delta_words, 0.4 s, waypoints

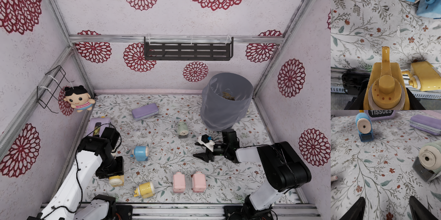R 164 820 419, -87 43 23, 26 1 97, 65. L -213 734 262, 5 100 -1, 99 -5 16, 47. Camera 879, 0 76 65, 100 0 0

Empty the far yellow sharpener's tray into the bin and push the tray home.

R right 0 tipaway 0 open 1 L left 9 down 27 away 1 cw 5 tipleft 1 close 11
